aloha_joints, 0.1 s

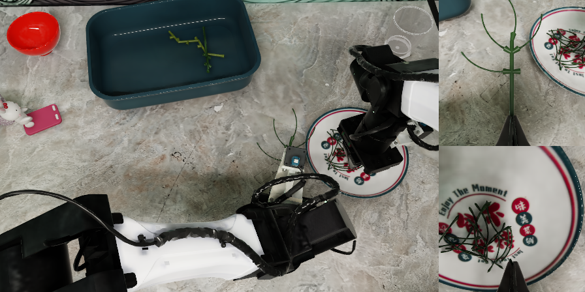R joints 9 106 69 -56 -2 80, 311 -245 47, -3 1 -100, -94 -33 2, 3. L joints -71 120 76 -18 -40 -48, 249 -105 52, 72 -14 -68, -21 -98 -2, 4. Camera 6 -7 716, 45 2 -89, 1 -100 -1
[-1.239, 2.095, 1.334, -0.311, -0.702, -0.835, 0.04, 0.162, 1.848, 1.212, -0.969, -0.028, 1.390, 0.03]

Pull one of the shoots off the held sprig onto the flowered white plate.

[-1.236, 2.097, 1.333, -0.314, -0.686, -0.836, 0.00, 0.118, 1.842, 1.175, -0.915, -0.007, 1.315, 0.00]
